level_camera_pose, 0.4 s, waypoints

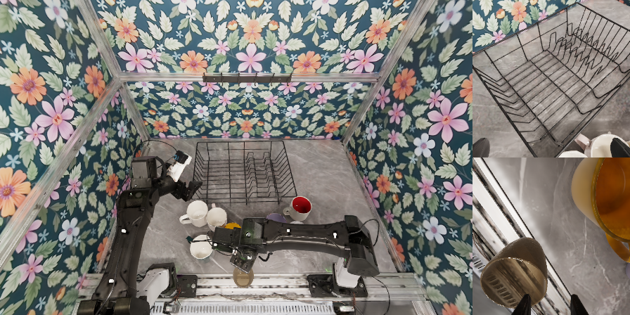R 30 771 187, -4 100 3, 47 0 88, 31. L -163 626 421, 54 53 65, 77 0 -64, 96. Camera 899, 0 77 63, 100 0 0
R508693297496600503547500588031 L459656355554553565577500436096

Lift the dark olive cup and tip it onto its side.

R510692295501600501550499587030
